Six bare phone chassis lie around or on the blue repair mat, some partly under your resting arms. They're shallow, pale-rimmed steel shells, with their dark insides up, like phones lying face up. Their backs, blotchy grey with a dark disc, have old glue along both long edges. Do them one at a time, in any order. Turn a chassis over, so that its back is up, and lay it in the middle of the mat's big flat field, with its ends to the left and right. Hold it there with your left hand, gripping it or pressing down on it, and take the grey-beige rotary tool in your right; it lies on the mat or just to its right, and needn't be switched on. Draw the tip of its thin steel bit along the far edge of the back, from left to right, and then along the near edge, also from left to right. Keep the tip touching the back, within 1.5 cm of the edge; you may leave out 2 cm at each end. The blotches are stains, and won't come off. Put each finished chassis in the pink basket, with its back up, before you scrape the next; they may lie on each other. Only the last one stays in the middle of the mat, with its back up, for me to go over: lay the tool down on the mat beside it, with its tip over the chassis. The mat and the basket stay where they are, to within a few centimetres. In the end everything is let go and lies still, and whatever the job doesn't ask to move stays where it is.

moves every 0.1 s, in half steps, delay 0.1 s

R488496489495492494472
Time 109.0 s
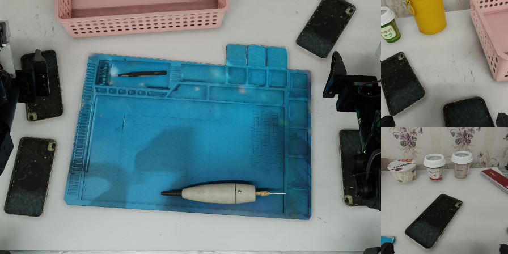C571 R579684349502522597600504497087 L423690353489545588599515504087

R473494479489486487472
R457486464483476478485
R441486455478466472500
R434500448472462467500
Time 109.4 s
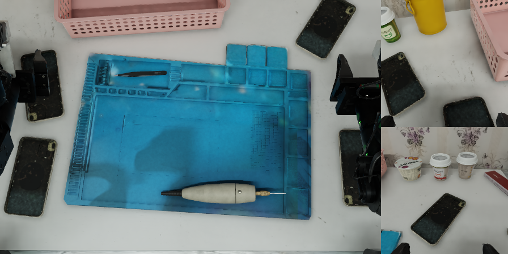C571 R574679345496525597600497505059 L423690353489545588599515504087

R433512445466460466500
R434514448462460463500
R436506449462460463500
R436506445464460464500
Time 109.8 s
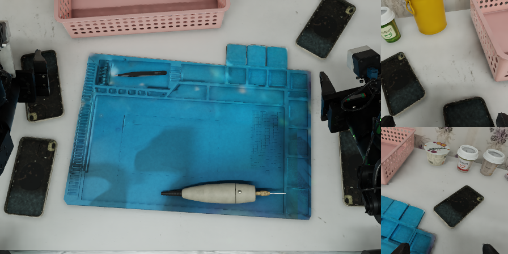C571 R564677338482539590595483526059 L423690353489545588599515504087

R439508441464462464500
R439512437465462463500
R442510439468462462500
R448510438469464464500
